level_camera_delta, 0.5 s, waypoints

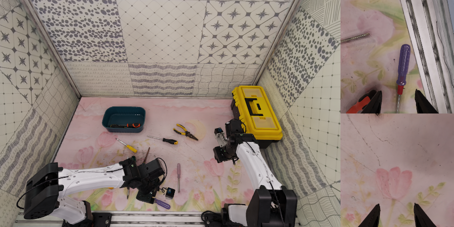R 255 789 376, -6 97 22, 97 0 25, 50. L -55 830 209, 32 94 -10, -28 -1 -96, 48. Camera 902, 1 78 63, 100 -1 0

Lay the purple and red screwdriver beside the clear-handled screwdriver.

R500500500500500500501 L503490487497515492499
